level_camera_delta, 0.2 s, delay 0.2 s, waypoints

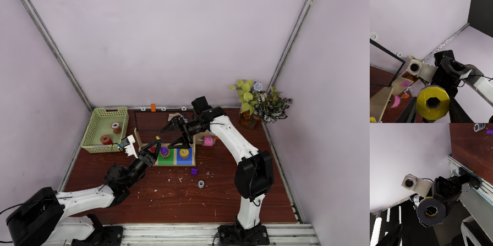R -75 588 402, -92 21 -32, 30 92 -26, 76. L -114 600 392, 61 -30 73, 29 -77 -56, 39. Camera 900, -1 77 63, 100 1 0

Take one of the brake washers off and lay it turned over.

R486503501503502500501 L500500500501500499461
